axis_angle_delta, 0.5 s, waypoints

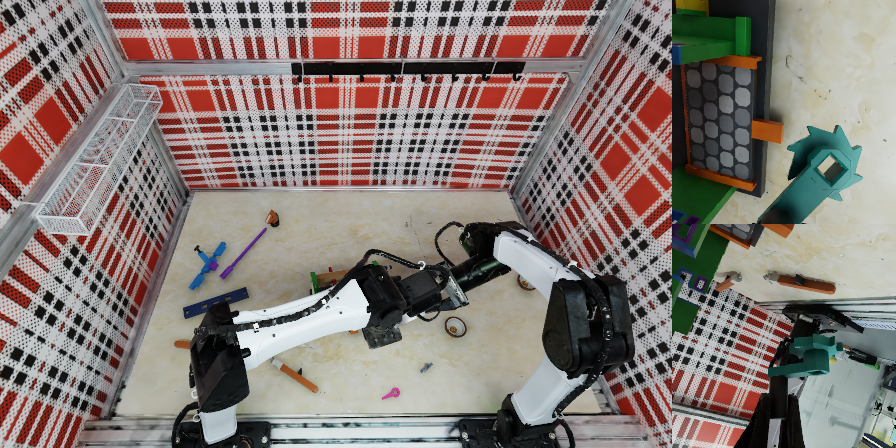R 244 -128 174, -24 85 -48, -81 -44 -39, 46. L 192 -21 175, 32 -4 -95, -92 -27 -30, 15. Camera -121 64 886, 64 -1 -77, -1 -100 0

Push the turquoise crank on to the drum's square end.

right position: -2.3 3.3 -0.4; rotation: 0.01 0.97 -0.26 26.4; gripper: 4.7
left position: -0.4 0.4 1.6; rotation: -0.43 0.67 0.60 18.6; gripper: 0.0
